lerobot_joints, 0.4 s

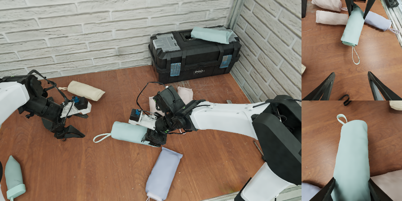R joints 30 95 54 -17 -24 -31, 299 -53 68, 20 60 -78, 93 -37 -5, 51. L joints -7 114 93 -71 39 92, 355 159 124, -10 -62 -78, -99 14 2, 77. Camera -41 -1 701, 61 -13 -78, -21 -98 0
{"right_j1.pos": 29.7, "right_j2.pos": 95.2, "right_j3.pos": 53.5, "right_j4.pos": -17.2, "right_j5.pos": -24.5, "right_j6.pos": -30.9, "right_grip.pos": 55, "left_j1.pos": -6.7, "left_j2.pos": 113.6, "left_j3.pos": 92.5, "left_j4.pos": -70.9, "left_j5.pos": 38.9, "left_j6.pos": 92.0, "left_grip.pos": 82}

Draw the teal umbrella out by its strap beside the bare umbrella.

{"right_j1.pos": 29.7, "right_j2.pos": 91.9, "right_j3.pos": 54.3, "right_j4.pos": -17.0, "right_j5.pos": -27.0, "right_j6.pos": -32.0, "right_grip.pos": 12, "left_j1.pos": -7.0, "left_j2.pos": 111.4, "left_j3.pos": 91.1, "left_j4.pos": -71.6, "left_j5.pos": 39.8, "left_j6.pos": 92.7, "left_grip.pos": 83}
